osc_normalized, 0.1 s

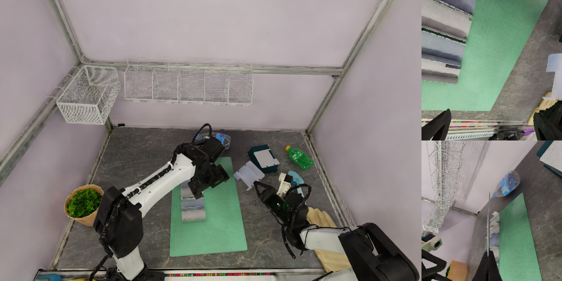R 347 -108 147, 80 57 -16, 14 -44 -89, 1. L 298 68 175, 14 -30 -94, 51 -79 33, 92. Camera -95 85 881, 66 1 -75, 7 -100 6

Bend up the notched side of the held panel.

[-0.028, 0.020, -0.003, -0.014, -0.010, 0.015, 1.00, 0.041, -0.040, 0.015, -0.039, -0.003, 0.026, -1.00]
